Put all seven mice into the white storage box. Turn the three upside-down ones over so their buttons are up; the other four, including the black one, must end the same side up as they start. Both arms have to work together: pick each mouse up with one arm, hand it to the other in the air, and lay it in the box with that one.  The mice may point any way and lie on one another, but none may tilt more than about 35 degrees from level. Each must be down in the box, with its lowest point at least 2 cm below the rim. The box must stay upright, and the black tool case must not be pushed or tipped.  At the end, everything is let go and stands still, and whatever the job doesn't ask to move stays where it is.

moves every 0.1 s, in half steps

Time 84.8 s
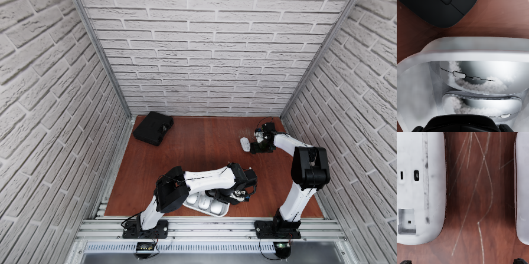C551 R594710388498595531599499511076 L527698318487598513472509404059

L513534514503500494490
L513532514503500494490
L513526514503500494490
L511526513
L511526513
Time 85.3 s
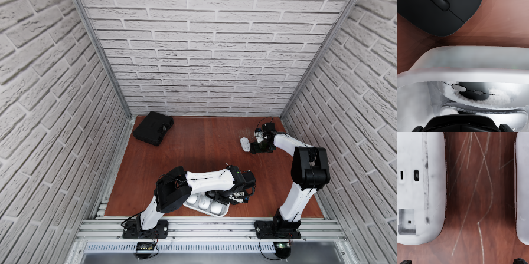C551 R594710388498595531599499511076 L527702318488598514473510404059

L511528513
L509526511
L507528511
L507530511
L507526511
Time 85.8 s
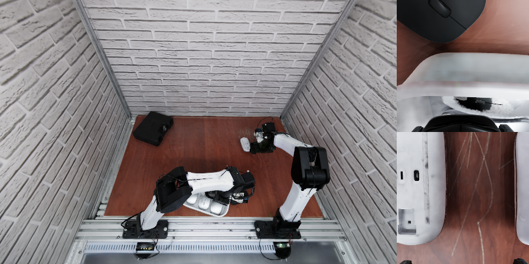C551 R594710388498595531599499511076 L528704318490598514473511404059

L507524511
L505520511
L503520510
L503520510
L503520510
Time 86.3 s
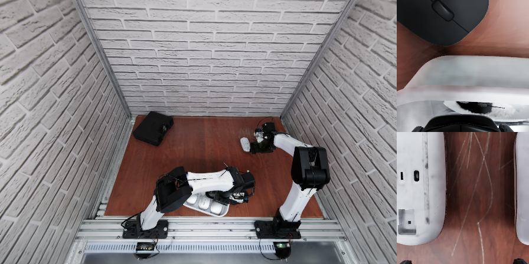C551 R594710388498595531599499511076 L528705319491599514473511404059

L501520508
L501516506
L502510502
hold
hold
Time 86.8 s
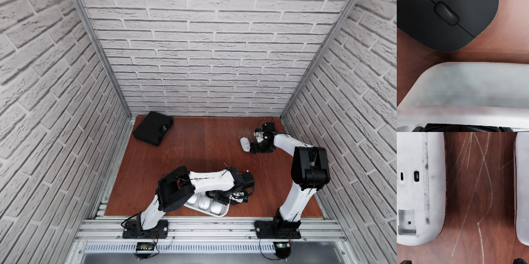C551 R594710388498595531599499511076 L529707320490598514473511404059

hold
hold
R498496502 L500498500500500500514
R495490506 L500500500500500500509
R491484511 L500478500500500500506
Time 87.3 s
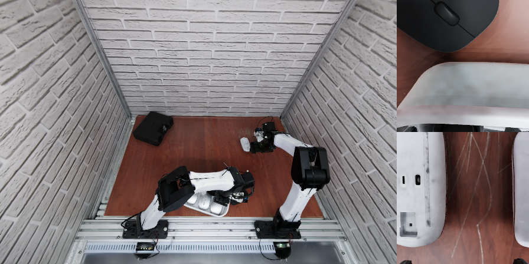C551 R594709389498594533599499511076 L529707320490598514473511404068

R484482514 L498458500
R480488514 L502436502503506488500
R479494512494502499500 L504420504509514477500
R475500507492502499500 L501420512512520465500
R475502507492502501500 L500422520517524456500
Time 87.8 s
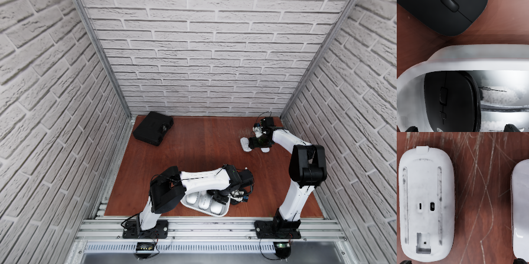C551 R591705395497594534599499511076 L527699320498599517468515407067

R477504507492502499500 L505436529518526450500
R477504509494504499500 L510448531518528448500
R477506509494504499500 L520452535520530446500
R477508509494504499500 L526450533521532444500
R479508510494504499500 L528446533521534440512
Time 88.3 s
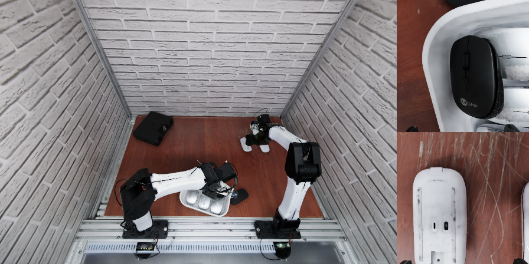C551 R588705399497594534599499511076 L521694326523594525460533414070

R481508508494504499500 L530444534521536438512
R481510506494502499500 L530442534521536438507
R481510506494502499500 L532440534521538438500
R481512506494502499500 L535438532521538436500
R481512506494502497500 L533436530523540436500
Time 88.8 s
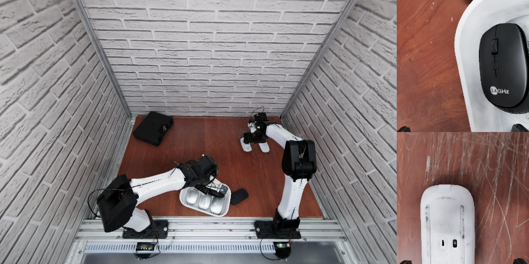C551 R585706403497594533599500510076 L519692334551582527459551424079

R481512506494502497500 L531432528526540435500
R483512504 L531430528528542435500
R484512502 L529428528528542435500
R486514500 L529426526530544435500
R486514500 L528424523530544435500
